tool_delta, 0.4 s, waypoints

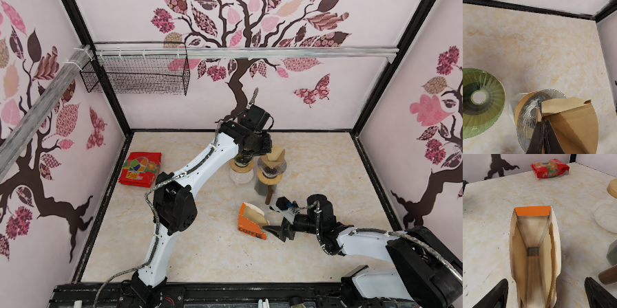R 134 790 381, -84 42 35, 39 0 92, 78. L 114 661 586, 42 78 46, 90 -39 -18, 0. Camera 885, 0 76 65, 100 0 0

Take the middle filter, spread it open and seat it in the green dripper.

R492490500505499499501 L502501500500500500499
